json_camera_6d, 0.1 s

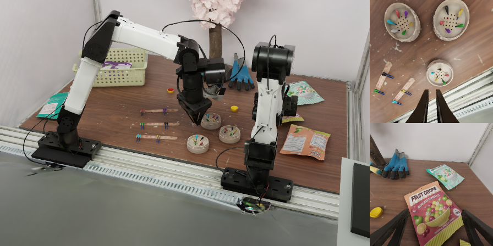R 321 -78 1439, 32 -23 92, 95 12 -30, 92. L 36 -9 1321, 10 75 65, 56 50 -66, 14. Camera 828, 0 -83 -56
{"right": {"position": [0.321, -0.078, 1.439], "rotation": [0.037, -0.965, -0.260, 0.946, 0.118, -0.301], "gripper": 0.092}, "left": {"position": [0.036, -0.009, 1.321], "rotation": [0.822, -0.430, 0.373, 0.561, 0.503, -0.658], "gripper": 0.014}}

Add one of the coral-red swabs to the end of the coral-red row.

{"right": {"position": [0.321, -0.078, 1.439], "rotation": [0.037, -0.965, -0.260, 0.946, 0.118, -0.301], "gripper": 0.092}, "left": {"position": [0.051, 0.014, 1.310], "rotation": [0.986, -0.162, -0.030, 0.068, 0.569, -0.819], "gripper": 0.013}}
